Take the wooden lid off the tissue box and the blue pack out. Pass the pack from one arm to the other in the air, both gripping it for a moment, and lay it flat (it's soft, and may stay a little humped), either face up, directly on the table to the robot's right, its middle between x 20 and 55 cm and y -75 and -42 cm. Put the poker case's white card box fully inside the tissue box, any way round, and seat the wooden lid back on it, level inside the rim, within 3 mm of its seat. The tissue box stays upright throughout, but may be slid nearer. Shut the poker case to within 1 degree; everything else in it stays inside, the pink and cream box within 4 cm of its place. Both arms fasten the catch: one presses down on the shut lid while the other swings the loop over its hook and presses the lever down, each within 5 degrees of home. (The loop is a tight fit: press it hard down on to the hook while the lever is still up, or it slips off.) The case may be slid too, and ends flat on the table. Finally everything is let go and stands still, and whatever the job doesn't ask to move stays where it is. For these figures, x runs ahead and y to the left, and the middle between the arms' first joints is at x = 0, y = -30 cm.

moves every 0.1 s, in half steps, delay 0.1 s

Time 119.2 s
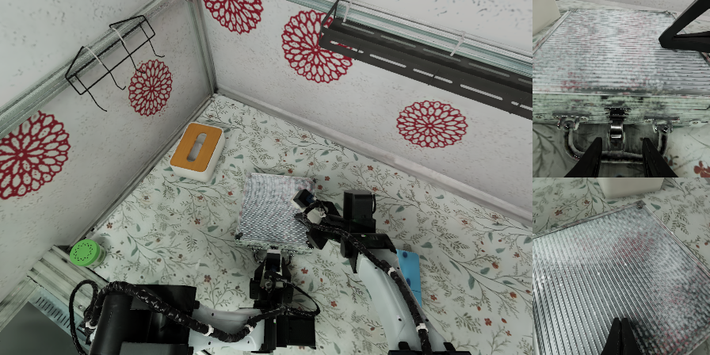C561 R517673318437562548560499580000 L502684295511541591599499488038

R504530491488504496500 L492510507
R504530491490504494500 L492510507
R504530491490504494500 L492510507
R504530491488504496500 L492510507
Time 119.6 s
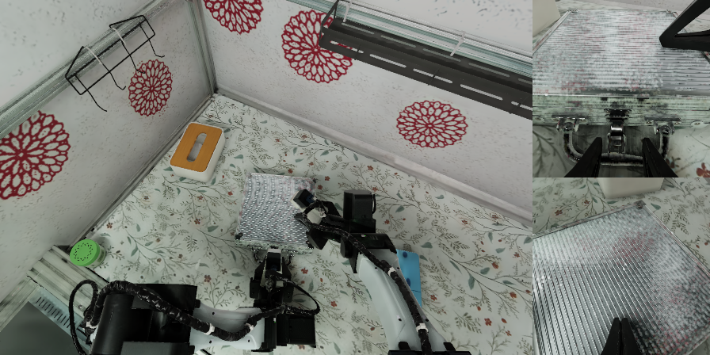C561 R517673318437562548560499580000 L502684295511541591599500488038

R505530492488504496500 L494510506
R505530492490504494500 L497508502
R505530492490504494500 L500506500
R504530491488504496500 L501506497
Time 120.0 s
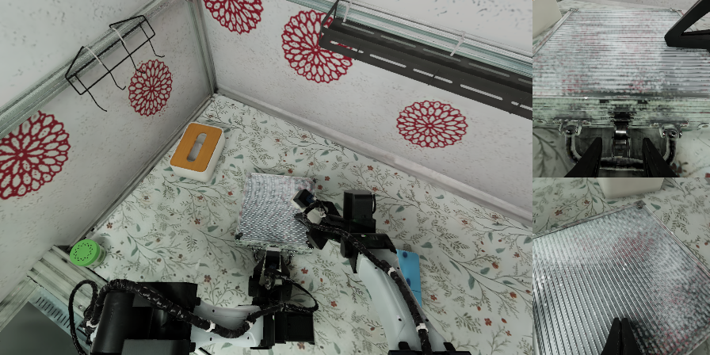C561 R517673318437562548560499580000 L501684296510541591599501488038

R504530491488504496500 L499504498
R504530491488504496500
R504530491488504496500
R504530491488504496500
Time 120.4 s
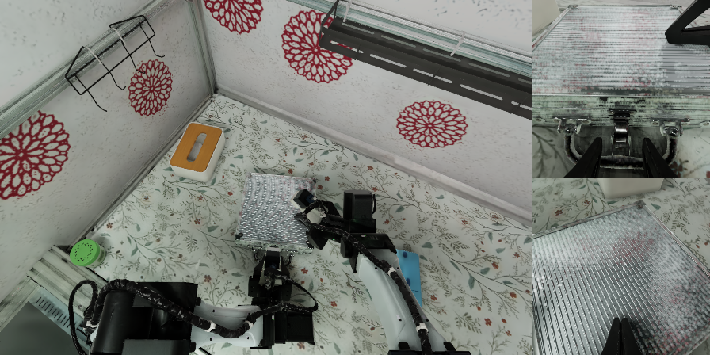C561 R517673318437562548560499580000 L501685296510542590599501488038

R504530491488504496500
R504530491488504496500
R504530491490504494500 L500494500
R504530491488504496500 L498490501
R504530491488504496500 L498490501
R505530492488504496500 L498490501
R504530491490504494500 L498490501
R504530491490504494500 L500488500
R504530491488504496500 L500488500
R505530492488504496500 L500488500
R504530491488504496500 L500490500
R504530491488504496500 L503490501
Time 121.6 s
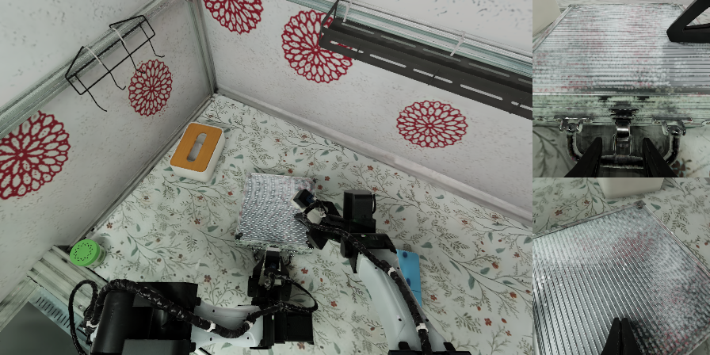C561 R517673318437562548560499580000 L501685296510542590599503488038

R504530491488504496500 L503490501
R504530491490504494500 L503490501
R504530491490504494500 L503490501
R504530491488504496500 L503494501
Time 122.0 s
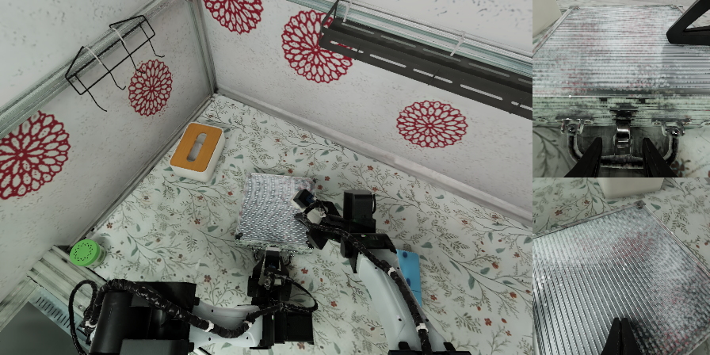C561 R517673318437562548560499580000 L501684296510542590599501488038

R505530492488504496500
R505530492488504496500
R504530491490504494500
R504530491490504494500 L500500500500502500469
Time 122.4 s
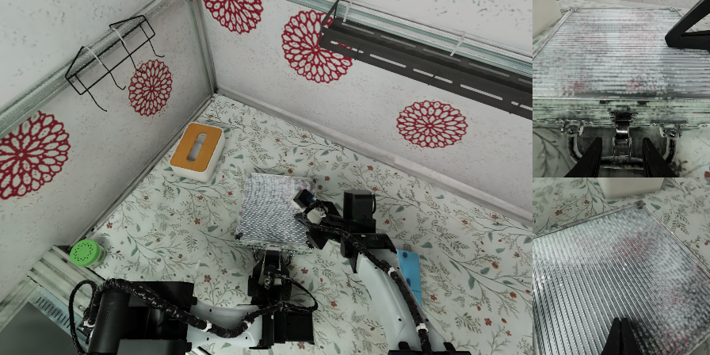C561 R517673318437562548560499580000 L501684296510542590599501488038

R504530491488504496500 L500500500500502500469
R505530492488504496500 L500500500500502500484
R505530492488504496500
R504530491488504496500
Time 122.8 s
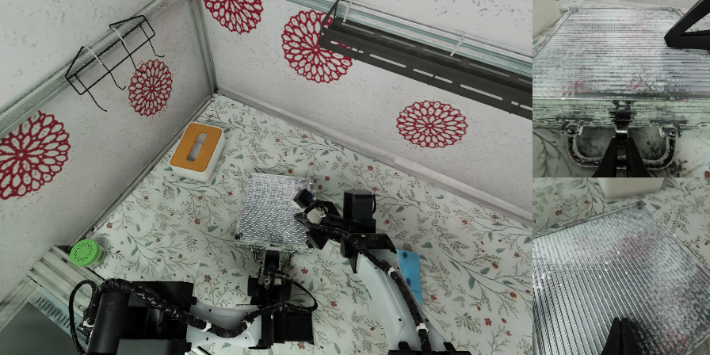C561 R517673318437562548560499580000 L501684296511542590599501488009

R504530491488504496500
R504530491488504496500 L499502498
R504530491488504496500 L499504498498500501500
R504530491490504494500 L498508497490500503500
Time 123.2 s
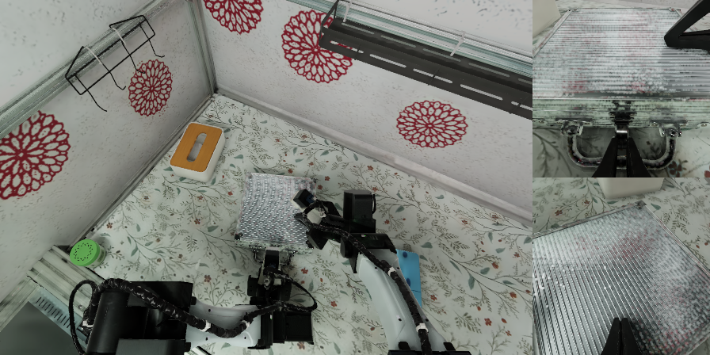C561 R517673318437562548560499580000 L501684296511542590599501488009

R504530491490504494500 L496510493482502506500
R504530491488504496500 L495512491472502507500
R504530491488504496500 L493514488462502511500
R504530491488504496500 L493512488458500511500
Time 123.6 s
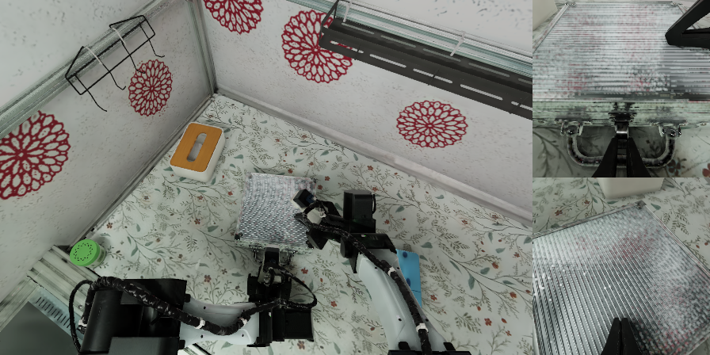C561 R517673318437562548560499580000 L501683296511550586599501487009

R504530491490504494500 L492512486454500513500
R504530491490504494500 L492512486454500513500
R505530492488504496500 L491510485453500512500
R507530491488504496500 L491510485453500512500
